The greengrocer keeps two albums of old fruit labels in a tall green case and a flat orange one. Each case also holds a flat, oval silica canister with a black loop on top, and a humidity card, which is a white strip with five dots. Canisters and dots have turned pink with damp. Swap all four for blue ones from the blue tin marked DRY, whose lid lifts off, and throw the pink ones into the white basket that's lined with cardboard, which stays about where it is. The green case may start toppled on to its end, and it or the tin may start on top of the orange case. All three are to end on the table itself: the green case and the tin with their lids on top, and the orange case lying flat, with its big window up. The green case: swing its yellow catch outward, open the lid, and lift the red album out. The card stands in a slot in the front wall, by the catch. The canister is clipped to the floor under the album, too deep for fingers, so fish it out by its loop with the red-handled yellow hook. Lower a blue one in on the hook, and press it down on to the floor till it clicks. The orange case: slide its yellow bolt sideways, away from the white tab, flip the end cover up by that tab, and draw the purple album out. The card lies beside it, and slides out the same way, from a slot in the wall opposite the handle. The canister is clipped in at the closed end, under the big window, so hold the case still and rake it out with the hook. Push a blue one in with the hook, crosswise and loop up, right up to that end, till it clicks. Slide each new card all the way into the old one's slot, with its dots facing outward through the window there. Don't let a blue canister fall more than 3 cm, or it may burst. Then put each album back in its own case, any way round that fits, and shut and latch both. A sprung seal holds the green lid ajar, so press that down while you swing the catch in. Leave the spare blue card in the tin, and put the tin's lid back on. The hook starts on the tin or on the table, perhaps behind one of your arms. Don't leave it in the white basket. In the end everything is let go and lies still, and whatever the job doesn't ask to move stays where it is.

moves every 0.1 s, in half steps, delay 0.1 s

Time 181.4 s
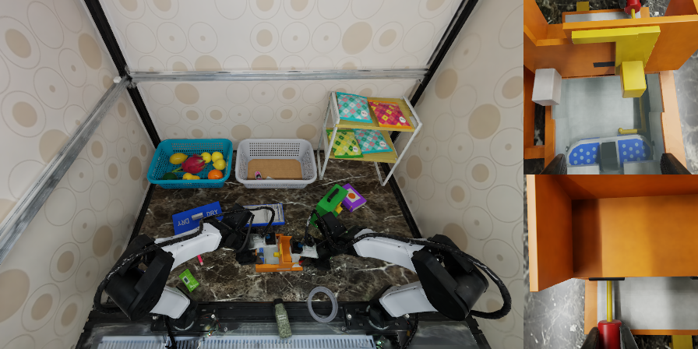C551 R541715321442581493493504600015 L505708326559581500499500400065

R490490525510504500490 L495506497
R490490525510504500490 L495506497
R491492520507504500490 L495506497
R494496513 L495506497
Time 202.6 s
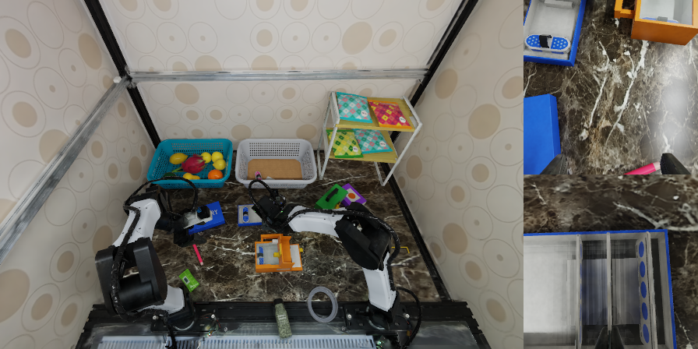C551 R516716366494583556600501509001 L455690337563577513521499402065

R506506492
R505506493
R506506492
R506506492
R506506492
R506506492
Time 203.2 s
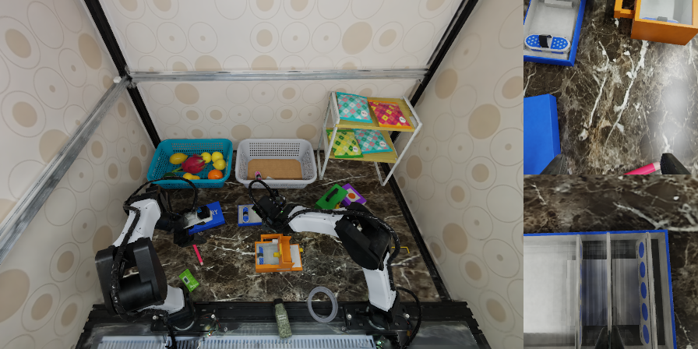C551 R516716366494583556600501509001 L455690337563577513521499402065

R506506492
R506506492
R506506492
R506504492
R501484496497500501500
R496464499501500503500
R496456499
R494448501
R494430505
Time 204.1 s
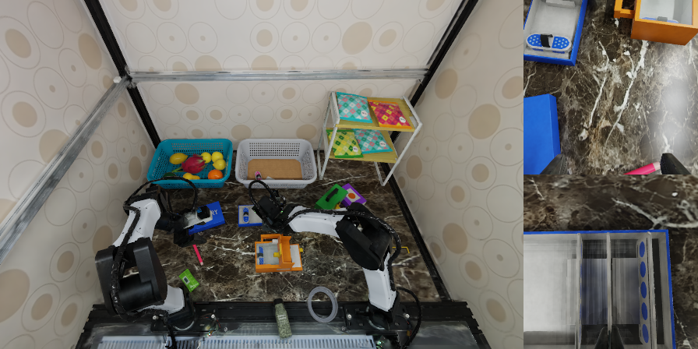C551 R517716365495583555600500510001 L455690337563577513521499402065

R490410510504502508500
R498406506503492502500
R502402504503484499500
R508402498504476501500 L529502493499504497500
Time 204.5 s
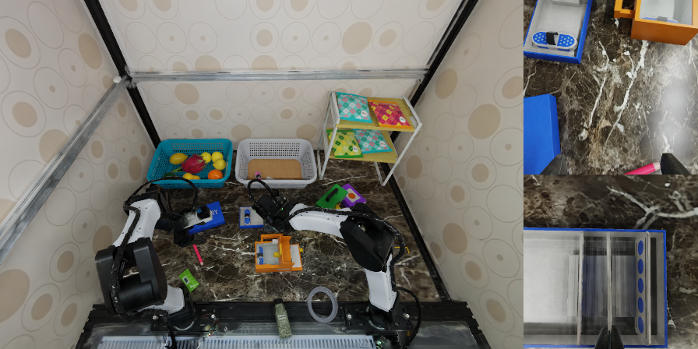C551 R518713362497587550599496513001 L455690337563577513521499402065

R512404494504472501500 L558506487502506494500
R514408490506470502500 L583506482501508491500
R513426495506478502500 L572500491502504490500
R522434489506478499500 L570500500502502487500
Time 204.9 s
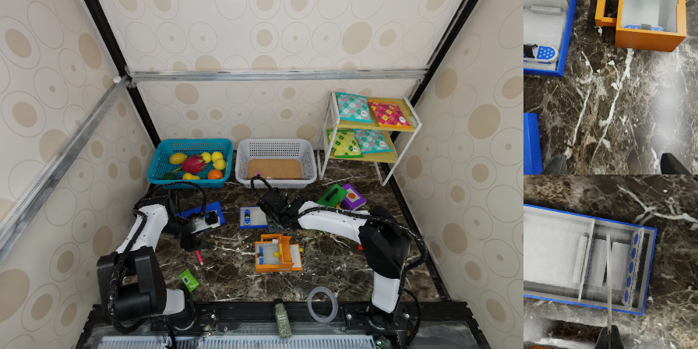C551 R521704357493588546596493528001 L463692333564577508515498401065

R530436482506476499500 L577504502503500485500
R539432471506474499500 L590508497503504482500
R527430485508480503500 L575500501504502483500
R525430485508480503500 L573494507504498483500
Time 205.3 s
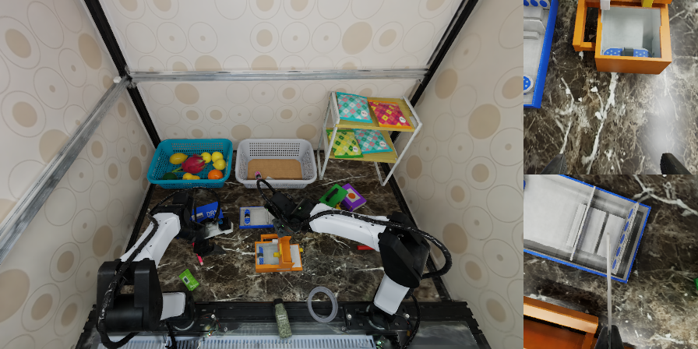C551 R526699351491590542591490541001 L474695329567574504510497401065

R531438480507478500500 L581492505504498483500
R542442468504474498500 L596492498505502482500
R533444477506480499500 L580490504504500483500
R530442477506478499500 L576494509505498482500
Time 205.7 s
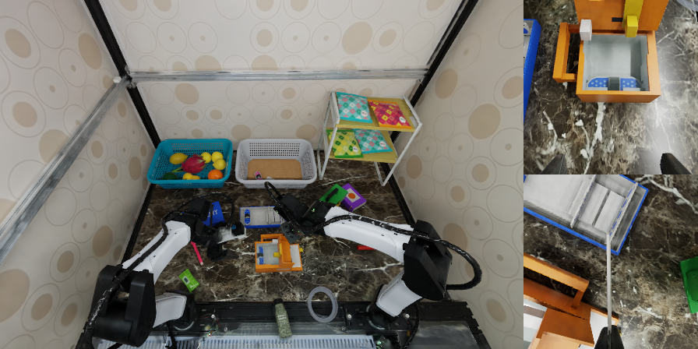C551 R532694344489591539585488552001 L486696326570572502506497400065

R534450472504476498500 L582500511505500482500
R543452462502472497500 L594506504506502480500
R529456476504478501500 L574500510507500483500
R532458471504474498500 L546494522506496487500
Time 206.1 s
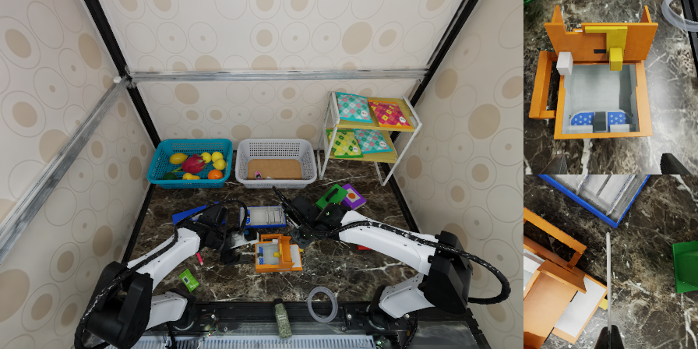C551 R539690337488593535577487563001 L497699323573568499503496400065

R538464463502468494500 L524488529507494490500
R534470468501472496500 L516488526507496493500
R536472466501468496500 L514490519506498495500
R535478463499464494500 L513492516505498496500
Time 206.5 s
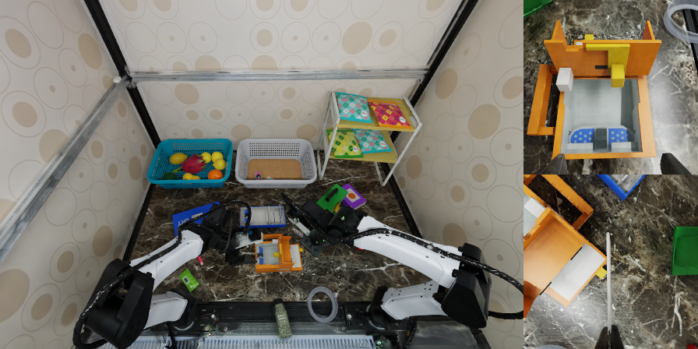C551 R545688330487594530566485574001 L499698324575566501504497400065

R537492457495458489500 L510494514505500496500
R535498461495454489500 L506494512
R524510468494452488500 L506494509
R520520475494452488500 L504494505
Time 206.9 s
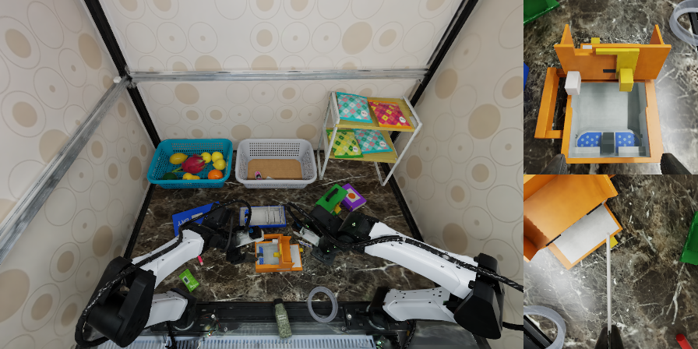C551 R551689322489597522547486587001 L500698326576565503505498400065

R509526484491452489500 L502494504
R502528490490454490500 L503494502
R496518499495466494500 L503494502
R491518503495470497500 L502496501
